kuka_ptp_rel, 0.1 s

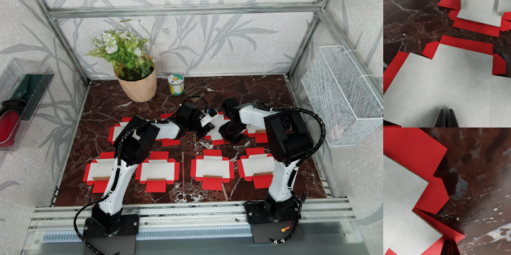R joints 16 108 65 -41 -9 74, 321 -181 17, 4 16 -99, -83 -54 -13, 0. L joints -39 137 86 14 27 20, 408 -125 17, 25 -79 -56, -95 -31 1, 2. Camera -154 3 903, 54 -3 -84, -8 -100 -2

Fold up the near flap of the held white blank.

L: PTP_REL {A1 -0.08, A2 -0.08, A3 -0.07, A4 -0.05, A5 -0.20, A6 0.11}
L: GRIP(2.2)
